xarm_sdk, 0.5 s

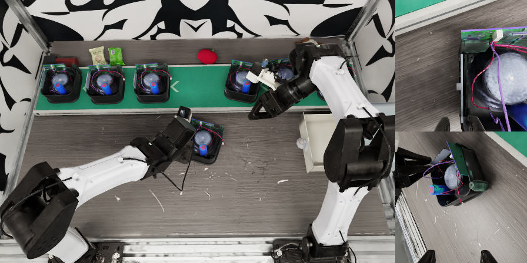R 357 -167 154, -16 69 -71, 56 -53 -64, 37. L 312 46 62, 51 -18 -84, -35 -94 -1, 16. Camera -17 -20 881, 41 2 -91, -1 -100 -2
right.set_servo_cartesian([356.9, -167.2, 153.8, -137.9, -17.2, 31.3])
right.set_gripper_position(364)
left.set_servo_cartesian([311.6, 45.6, 61.6, -179.1, -32.6, -20.9])
left.set_gripper_position(164)

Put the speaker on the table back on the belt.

right.set_servo_cartesian([356.8, -167.1, 153.9, -137.9, -17.2, 31.4])
right.set_gripper_position(361)
left.set_servo_cartesian([317.0, 39.6, 100.2, -178.5, -32.7, -21.3])
left.set_gripper_position(172)
